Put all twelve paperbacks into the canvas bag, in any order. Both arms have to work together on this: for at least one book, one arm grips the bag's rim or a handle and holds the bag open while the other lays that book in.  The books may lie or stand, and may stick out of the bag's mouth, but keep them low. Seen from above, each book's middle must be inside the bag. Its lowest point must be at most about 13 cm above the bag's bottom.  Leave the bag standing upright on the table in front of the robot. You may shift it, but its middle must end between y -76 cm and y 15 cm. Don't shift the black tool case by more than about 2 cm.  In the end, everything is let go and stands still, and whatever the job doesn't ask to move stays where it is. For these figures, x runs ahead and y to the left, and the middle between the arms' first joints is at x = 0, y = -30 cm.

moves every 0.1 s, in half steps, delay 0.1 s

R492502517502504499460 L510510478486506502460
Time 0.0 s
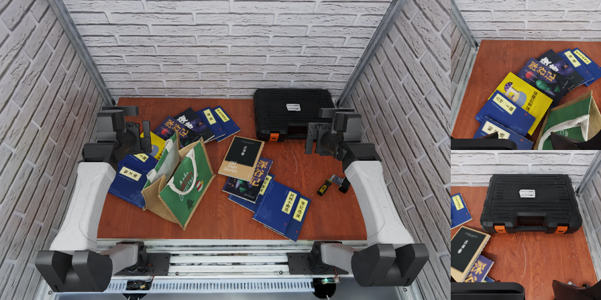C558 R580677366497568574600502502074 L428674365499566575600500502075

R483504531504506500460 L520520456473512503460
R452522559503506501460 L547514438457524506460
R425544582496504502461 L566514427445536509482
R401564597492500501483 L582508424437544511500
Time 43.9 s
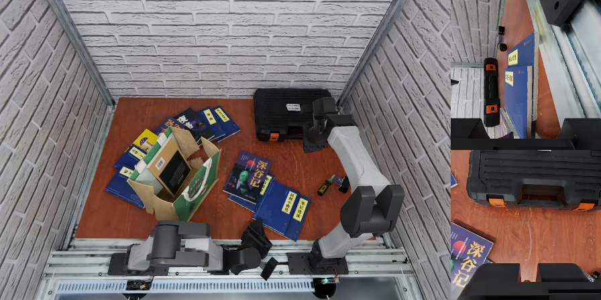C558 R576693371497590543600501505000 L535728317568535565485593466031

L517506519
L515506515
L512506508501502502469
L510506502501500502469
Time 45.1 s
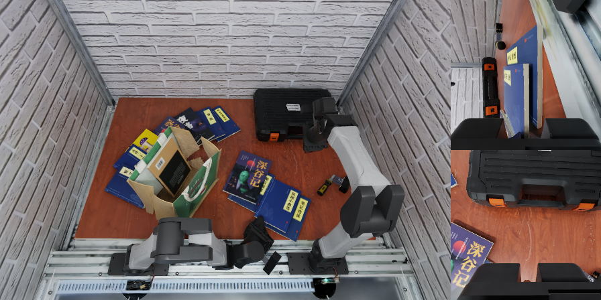C558 R576693371497590543600501505000 L537727320566538565480592467010

L497398497498502501491
L508376499500500489491
L508406499500500489492
L502446499499500494494
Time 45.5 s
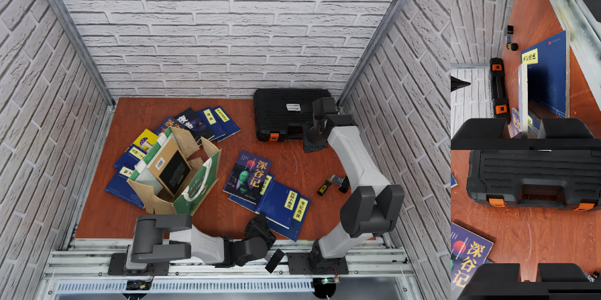C558 R576693371497590543600501505000 L538713320568536564483593467006

L493482499499500498495
L493488499499500498495
L497480499
L497480499
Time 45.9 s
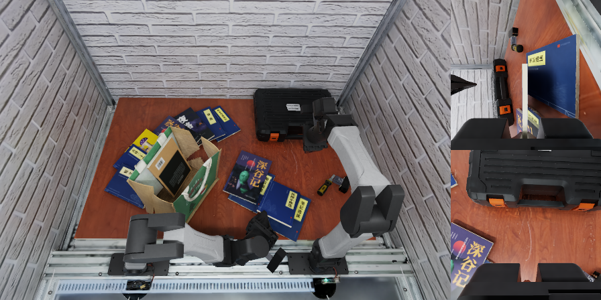C558 R576693371497590543600501505000 L538713320567537564481592466006

L498482501
L498482501
L498484501
L498490501
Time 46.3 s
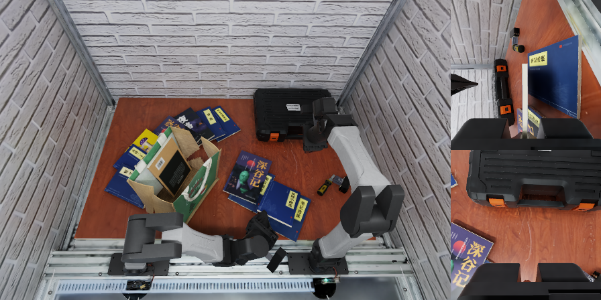C558 R576693371497590543600501505000 L538711319568537564482592466006

L498496501
hold
hold
hold
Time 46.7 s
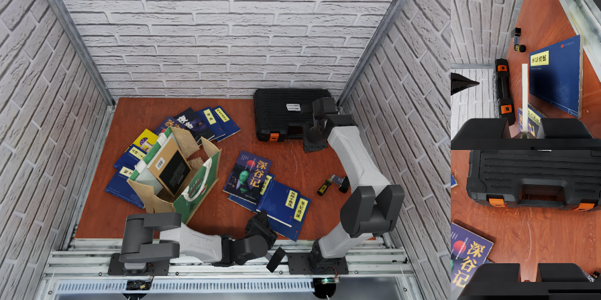C558 R576693371497590543600501505000 L537711319568537564482592466006

L503496501
L503496501
L503496501
hold
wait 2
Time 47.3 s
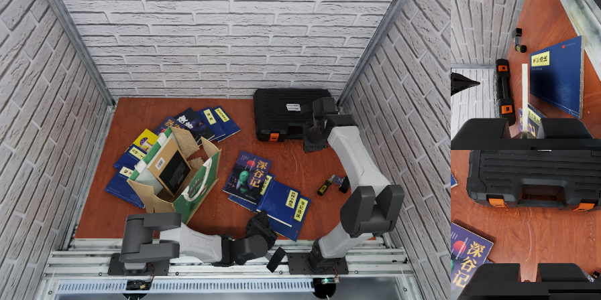C558 R576693371497590543600501505000 L537710319568536564483593466006

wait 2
L480498500499496507495
L460496503495494513495
L427456504490490511495
L402422506487486510495
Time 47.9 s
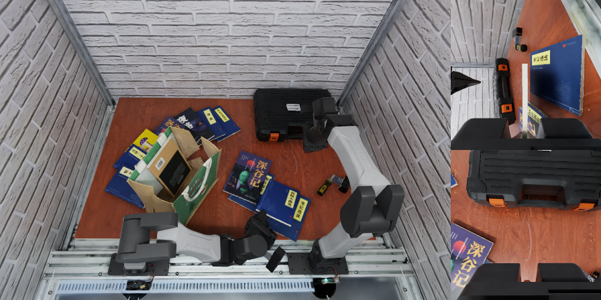C558 R576693371497590543600501505000 L534708319567538564483592464006

L387390511485482505495
L380382512484480503495
L378388511484480507495
L380390510482480508495
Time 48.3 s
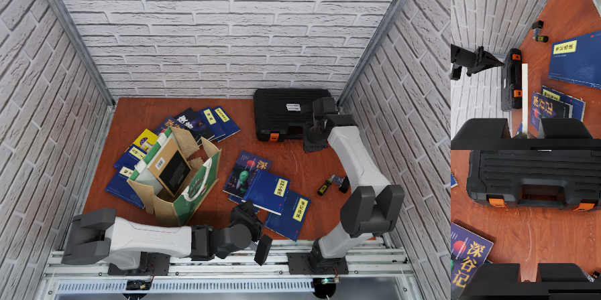C558 R576693371497590543600501505000 L517680321565536566496589455006

L383384508482482508495
L381382507481482506495
L382382506481484506495
L383388504481484506495
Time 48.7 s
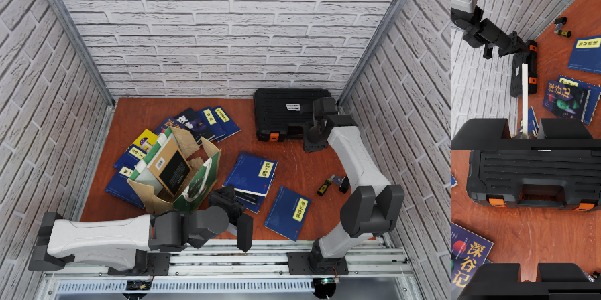C558 R576693371497590543600501505000 L503657323563535570507586450006

L391392501477486503495
L396398498476486500495
L404422497469482490495
L411446496462476480495
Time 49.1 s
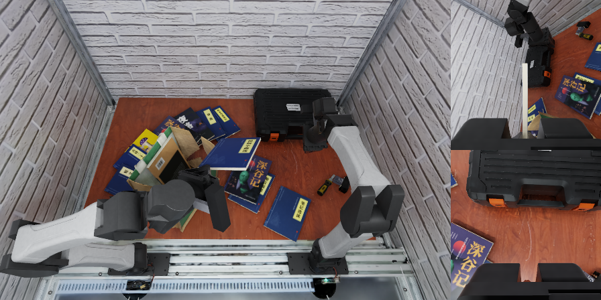C558 R576693371497590543600501505000 L485630325560532574527578444006

L419492495450472472495
L427520493442468464495
L432538491437468462495
L434538484436470459495
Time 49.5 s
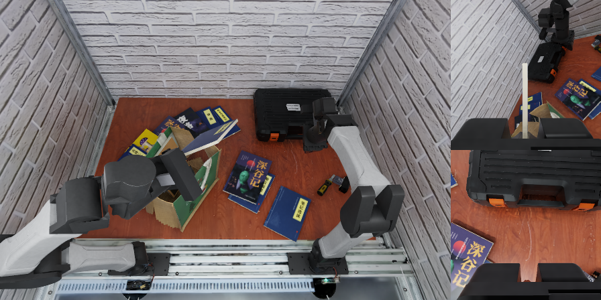C558 R576693371497590543600501505000 L473627327553537577551559437006

L437528482439472457495
L443522480445476455495
L452520480449480459495
L461520480452484462495
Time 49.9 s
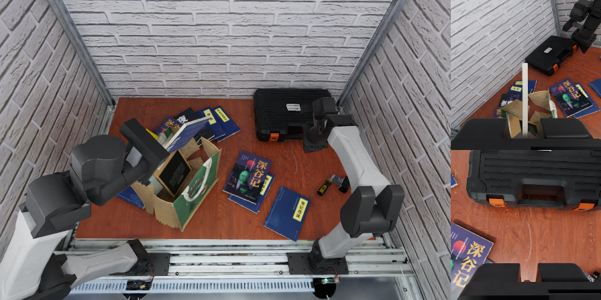C558 R576693371497590543600501505000 L456628330542544580579526444006

L469516483459488466495
L473516488462488469495
L480514494472490477495
L486512502480492485495
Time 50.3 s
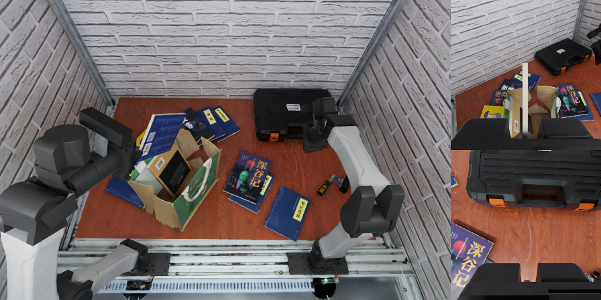C558 R576693371497590543600501505000 L447627330535546582590509456006

L501514502483500492495
L510510498486506493495
L514508496489506496495
L513508494491506495495
